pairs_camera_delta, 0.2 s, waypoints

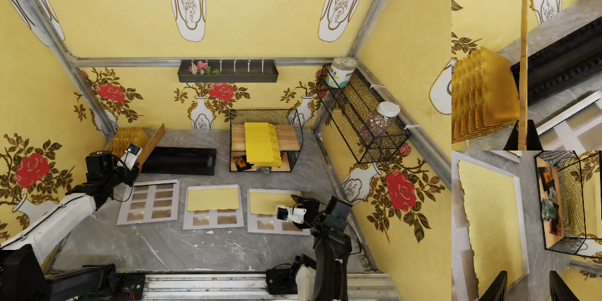R 253 197 738, -30 -22 93, 15 -97 -18, 43. L -356 56 777, 11 -27 96, 86 51 4, 4. Camera 799, -1 -64 -77

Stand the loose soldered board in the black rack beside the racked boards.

R: position x=-5 y=-14 z=-10 rotation rx=+2.6 ry=-1.6 rz=-1.9 grip=+1 | L: position x=-9 y=-8 z=+10 rotation rx=-7.6 ry=+0.1 rz=-11.6 grip=-4
